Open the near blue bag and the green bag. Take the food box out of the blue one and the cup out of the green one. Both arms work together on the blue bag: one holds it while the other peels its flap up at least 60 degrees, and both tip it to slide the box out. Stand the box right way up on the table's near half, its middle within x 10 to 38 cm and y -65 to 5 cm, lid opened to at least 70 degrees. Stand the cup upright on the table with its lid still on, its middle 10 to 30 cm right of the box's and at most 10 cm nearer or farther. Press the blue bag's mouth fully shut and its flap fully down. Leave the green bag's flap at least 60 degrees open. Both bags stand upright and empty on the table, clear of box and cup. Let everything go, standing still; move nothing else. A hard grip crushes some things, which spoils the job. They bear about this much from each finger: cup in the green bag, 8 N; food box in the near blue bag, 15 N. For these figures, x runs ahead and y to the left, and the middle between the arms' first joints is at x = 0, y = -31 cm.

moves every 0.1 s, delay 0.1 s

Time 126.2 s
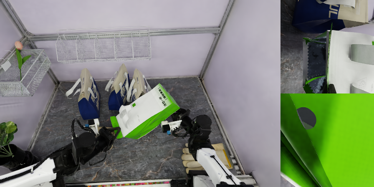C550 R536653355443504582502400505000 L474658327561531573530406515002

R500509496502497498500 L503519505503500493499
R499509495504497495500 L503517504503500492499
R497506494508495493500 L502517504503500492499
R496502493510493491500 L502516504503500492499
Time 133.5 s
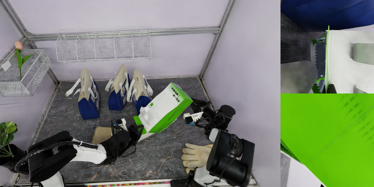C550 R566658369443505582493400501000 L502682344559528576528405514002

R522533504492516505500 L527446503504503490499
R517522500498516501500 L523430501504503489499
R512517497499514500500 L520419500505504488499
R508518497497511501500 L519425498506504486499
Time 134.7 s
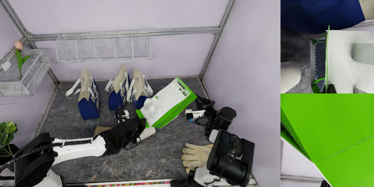C550 R573654371459499591487401493000 L505668346553540575539410520002

R499521496490502502500 L519420498509504478499
R501524497489502503500 L520424498509504478499
R501523497490502503500 L520425498509504477499
R502524498490502504500 L520430498509505477499
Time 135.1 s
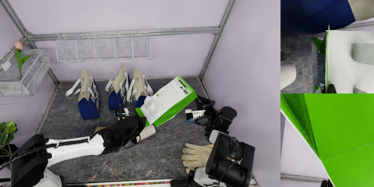C550 R572653371460499591486401493000 L505665346553541574540411521002

R499520497490502503500 L519419498509505477499
R500519497490502503500 L519419498509504476499
R500518497491502503500 L519421498510504476499
R502522498491503504500 L519429498510504476499
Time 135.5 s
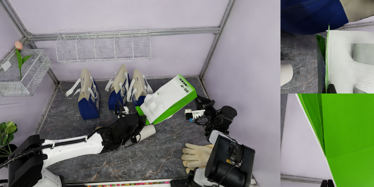C550 R571651370459499591485401492000 L505661346552541574541411521002

R501521498490503504500 L518419498509504476499
R501521498489503504500 L518419498509505476499
R501521498490503503500 L518421497509504476499
R504523499490503503500 L518427497510504476499
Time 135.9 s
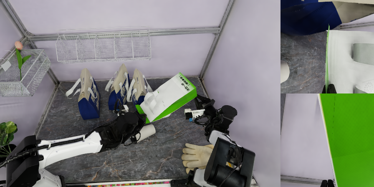C550 R570649370459499591484402492000 L505658346552542574541411521002

R502521498490503503500 L518417497510504476499
R503521498490503503500 L519418498510504475499
R503520499490503503500 L519419498510505475499
R502523499490502504500 L519424497510504474499
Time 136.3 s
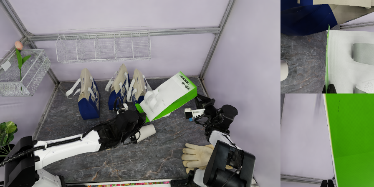C550 R570647369459499591483402491000 L505655346552543574542412521002

R502528499489502504500 L519428498510504474499
R502527499489502504500 L519428498510504474499
R502527499490502504500 L519428498510504474499
R502526499490502504500 L519430498510504474499
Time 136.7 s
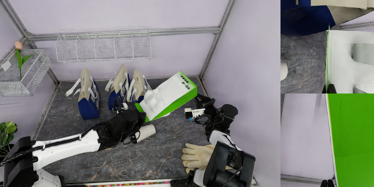C550 R570648369459500591483402492000 L504654345552543574542412521002

R497523497491502504500 L519420498510504475499
R494520494492503503500 L512420503508501479499
R493514494494503502500 L506434507506499484499
R491515493494507502500 L502449508505498488499
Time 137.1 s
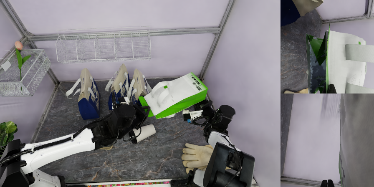C550 R567652369458505591485401498000 L509638343561532573532406515002

R489523493492511503500 L500462507503497491499
R484534490488514504500 L501468508503497492499
R483537490486515504500 L502467509503497491499
R495527494488514503500 L502475509503497492499
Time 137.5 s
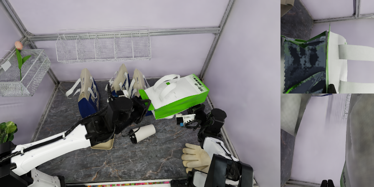C550 R558657365460510591486401504000 L509624343563527573527404512002

R497528494488513504500 L503478509503497492499
R494532493486511504500 L503481509503497492499
R491531492487508504500 L504482510503497492499
R487530490487504504500 L506481510503497491499
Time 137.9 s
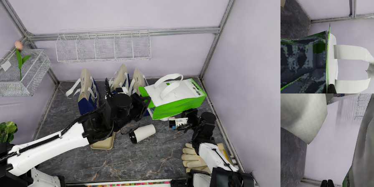C550 R552663362465517592487402514000 L509620343563526573526404512002

R485529489487503503500 L508481511503497491499
R487526490488502503500 L508484511503497491499
R484527488488500503500 L511486512503497491499
R481527487488498504500 L514490513502497492499
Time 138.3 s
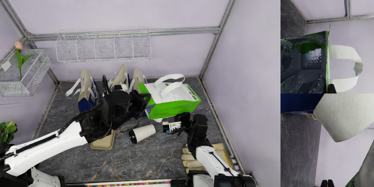C550 R543670358461527588488404524000 L509615343564523573524403510002

R485523489490499503500 L514491513502497492499
R481521488492499503500 L515493513502497492499
R479520488494499503500 L515494513502497492499
R482517490495499503500 L514495513502497492499
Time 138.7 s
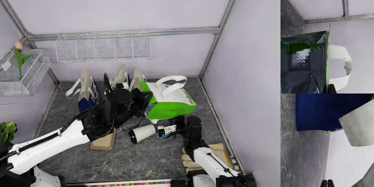C550 R535676353454534582487406532000 L511613344564522573523403510002

R484513492497502502500 L515496514502497491499
R485508495498504502500 L515496514503497491499
R483509494498504501500 L516495514503497490499
R493507499498506501500 L514493514503497490499
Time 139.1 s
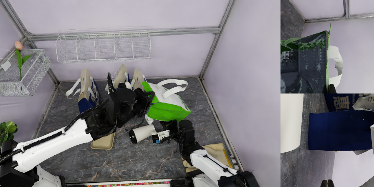C550 R526680349449537578486407535000 L513614345564523573523403510002

R498506501498508500500 L513491514504496490499
R500506501497508499500 L513490514504496489499
R498506500496507499500 L513490514504496489499
R500506501496507499500 L512492514504497489499
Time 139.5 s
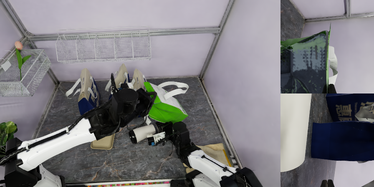C550 R520682346448539576484408537000 L515616346564523573523403510002

R501504503496507499500 L511491514504496489499
R501502504497507499500 L511490514504496489499
R500501504497507499500 L511491514504496489499
R500500504497506499500 L511492514504496489499
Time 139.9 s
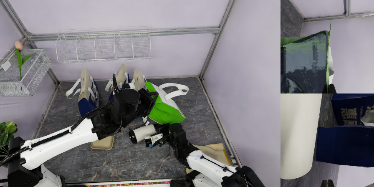C550 R518684344450543575482410540000 L517616346565522573522403510002

R502499506498506499500 L509491514504496490499
R505498507499506500500 L508490513504496490499
R506498508499506500500 L507491513503496490499
R506498508500506501500 L507491513503496490499
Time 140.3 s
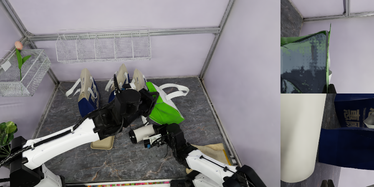C550 R517684343451545575481411542000 L518616346565522573522403509002

R505497507500505501500 L507491513503496490499
R505497507500505501500 L506490511503496491499
R504495507501504501500 L503488509503497492499
R503495506501503501500 L500486507503498493499
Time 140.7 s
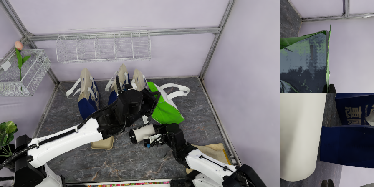C550 R517685344453546575482411543000 L519617348565520574519402510002

R502497503 L499486505503499494499
L500488502503499495499
L500491501502500496499
L499495501
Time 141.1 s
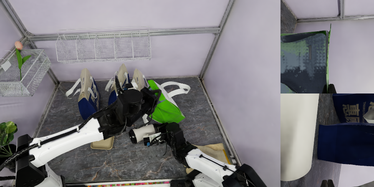C550 R518684345454545577484411543000 L520615349565515575514401507002

hold
hold
L499502500
L499503500
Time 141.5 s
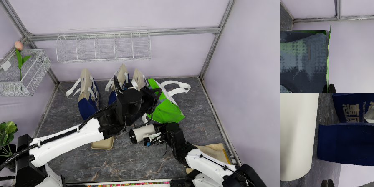C550 R518684345454545577484411543000 L520613349565513575512401506002

L499503500
L499503500
L499503500
L499503500
L499503500
L499502499
hold
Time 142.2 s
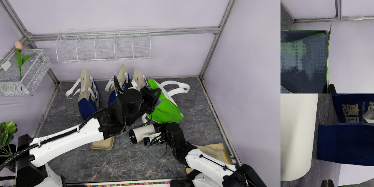C550 R518683345454545577484411542000 L520614349564513575512401507002

hold
hold
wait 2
R503496486
R505492472
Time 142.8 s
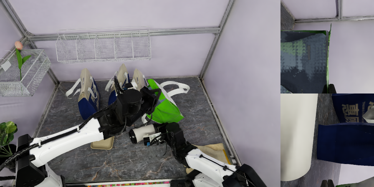C550 R518683345454544577484411542000 L520614349564513575513401507002

R505495473
R506503467495500497500 L505513501499500504499
R509511463491501495500 L510526503497500507499
R508517468490501494500 L510527504497500507499
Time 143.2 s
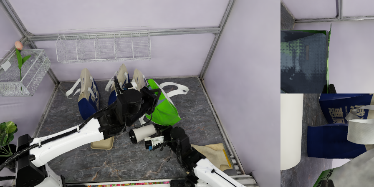C550 R519674338452537579488407536000 L520615349564514575513401507002

R510512466492502495500 L514538506496500509499
R513516464490503493500 L517546507496500511499
R511514470492502494500 L515540506497500509499
R511512483493503494500 L512539506497500509499
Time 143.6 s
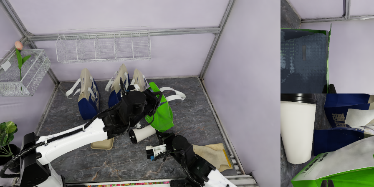C550 R519673328450538578487408537000 L522620350564518575517402509002

R510515496493505493500 L510536505497500508499
R507510498495503495500 L511535506497500508499
R504504499497502497500 L514537506497500508499
R502501499498501498500 L517535508497500508499
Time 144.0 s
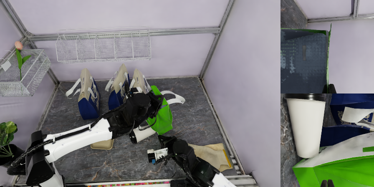C550 R522675324453542578485410540000 L524629351563524574523403512002

L520528509498500507499
L522519510499500506499
L524515510499500506499
L524514509499500506499
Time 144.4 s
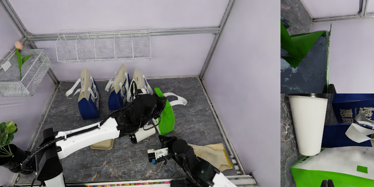C550 R522675324455544578485410542000 L528634354562527574526404514002

L524514509498499506499
L518514506499499505499
L517514505499499505499
L515514504499499505499
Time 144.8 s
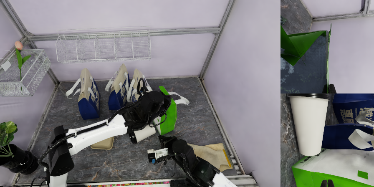C550 R522676324454544577484411542000 L535635357561529573528405514002

L517514505499499505499
L514514504499500505499
L512514503499500505499
L512514503499500505499
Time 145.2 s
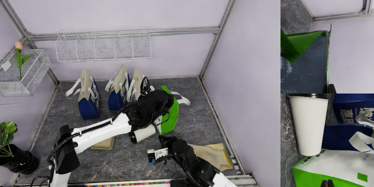C550 R522676324454544577484410542000 L538635358561530573529405515002

L514514504499499504499
L515514504499499504499
L513514503499500504499
L510513502499499504499
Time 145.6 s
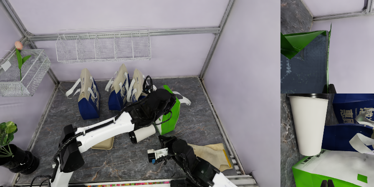C550 R522676324454544577484410542000 L540636360561531573530406515002

L507513501499499504499
L506512501499499503499
L506513500499500503499
L506513500499500503499
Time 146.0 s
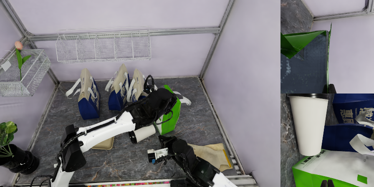C550 R522676324454544577484410542000 L541636360560532573531406515002

L505512500499500503499
L503510500
L501508500
L500508500
